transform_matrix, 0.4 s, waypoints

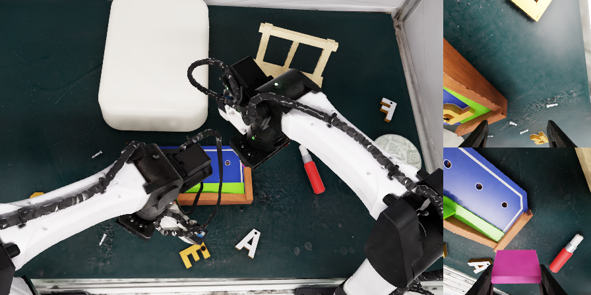R 283 -119 131, 3 1 -100, 61 -79 1, 47. L 175 95 85, 2 16 -99, -86 50 7, 64. Camera -5 5 860, 38 -7 -92, -3 -100 7
right matrix: 0.792 0.610 0.025 0.283 0.610 -0.792 0.013 -0.119 0.028 0.005 -1.000 0.131; gripper: 0.047
left matrix: -0.504 -0.863 0.020 0.175 -0.850 0.500 0.164 0.095 -0.152 0.066 -0.986 0.085; gripper: 0.064

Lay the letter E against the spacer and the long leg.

right matrix: 0.398 0.917 0.013 0.295 0.917 -0.398 0.019 -0.016 0.023 0.005 -1.000 0.114; gripper: 0.001
left matrix: -0.833 -0.553 0.018 0.088 -0.553 0.833 0.011 0.060 -0.021 -0.001 -1.000 0.102; gripper: 0.063
